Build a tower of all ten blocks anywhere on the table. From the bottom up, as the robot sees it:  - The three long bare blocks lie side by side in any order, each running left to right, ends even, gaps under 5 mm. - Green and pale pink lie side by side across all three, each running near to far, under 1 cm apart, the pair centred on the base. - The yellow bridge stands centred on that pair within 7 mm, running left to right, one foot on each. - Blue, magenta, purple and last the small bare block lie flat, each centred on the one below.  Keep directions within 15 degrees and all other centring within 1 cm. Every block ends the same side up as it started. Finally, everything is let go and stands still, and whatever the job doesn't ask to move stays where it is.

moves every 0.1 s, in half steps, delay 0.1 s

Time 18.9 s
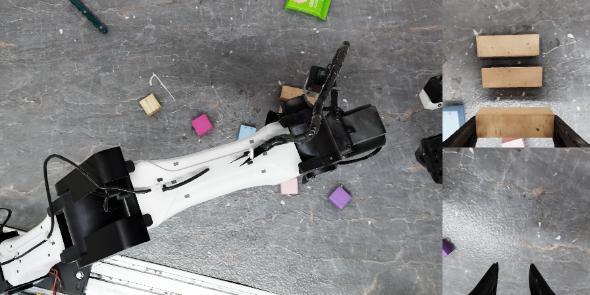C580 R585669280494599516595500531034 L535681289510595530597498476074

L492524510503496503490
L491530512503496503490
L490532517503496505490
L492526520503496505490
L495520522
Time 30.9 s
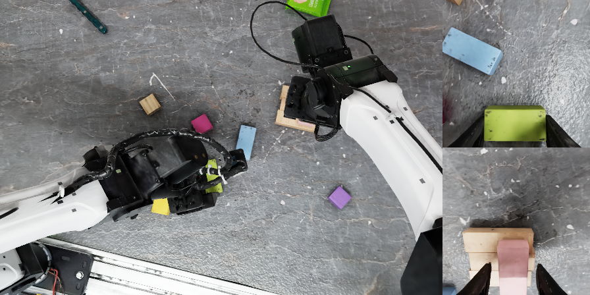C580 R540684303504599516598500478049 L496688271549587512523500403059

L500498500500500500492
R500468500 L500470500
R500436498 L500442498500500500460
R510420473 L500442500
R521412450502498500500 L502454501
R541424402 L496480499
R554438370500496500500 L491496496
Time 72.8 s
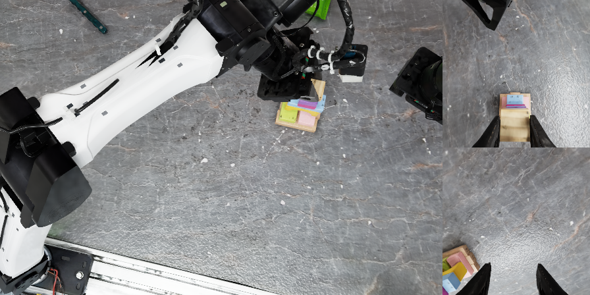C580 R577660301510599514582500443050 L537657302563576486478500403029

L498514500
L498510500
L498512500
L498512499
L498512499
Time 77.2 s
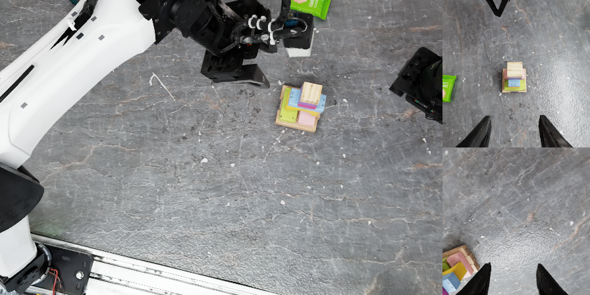C580 R577660301510599514582500443050 L517644306563577485477500403050

hold
hold
hold
hold
hold
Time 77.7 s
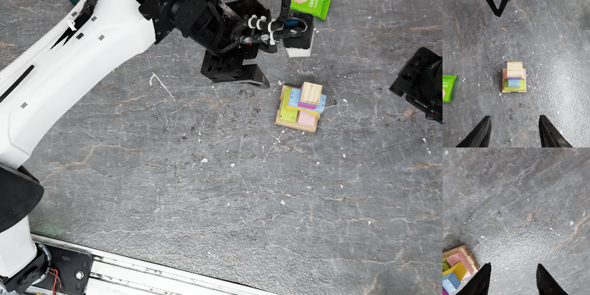C580 R577660301510599514582500443050 L517644306562577485477500403050

done
